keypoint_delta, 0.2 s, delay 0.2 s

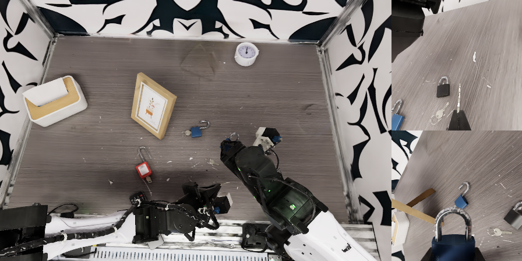R 101 607 165, -30 67 68, 62 68 -39, 37. L 69 669 65, 75 43 51, 35 40 -85, 2. Camera 777, 1 94 34, 100 -1 0

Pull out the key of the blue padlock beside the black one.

R509504482580589427535525445 L514537470477525508486523499
